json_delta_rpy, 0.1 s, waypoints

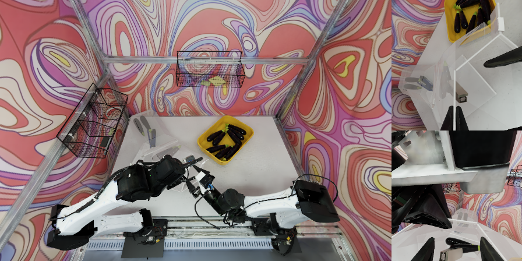R 145 94 300, 68 70 21, 69 -71 13, 54. L 171 148 299, 71 -25 -66, -68 -51 -53, 1. Camera -137 73 892, 64 -1 -77, -1 -100 0

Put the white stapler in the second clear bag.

{"right": {"position": {"x": -20.3, "y": -29.8, "z": 30.0}, "rotation": {"roll": 0.3, "pitch": 6.1, "yaw": 4.9}}, "left": {"position": {"x": 0.5, "y": -0.1, "z": 0.3}, "rotation": {"roll": 0.2, "pitch": -0.6, "yaw": 0.1}, "grip": 0.00}}
